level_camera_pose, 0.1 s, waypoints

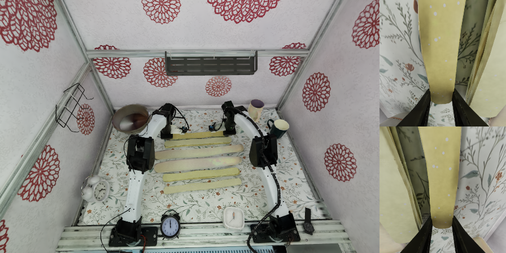R 225 866 663, -2 97 24, -8 -24 97, 35. L -131 867 635, -1 97 23, 6 23 -97, 35. Camera 892, 0 77 63, 100 0 0
R556717416498597524492476597035 L467717409499597523506523403035

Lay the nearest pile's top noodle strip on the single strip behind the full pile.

R556716416498597524492476597024 L467717409498597524506524403024
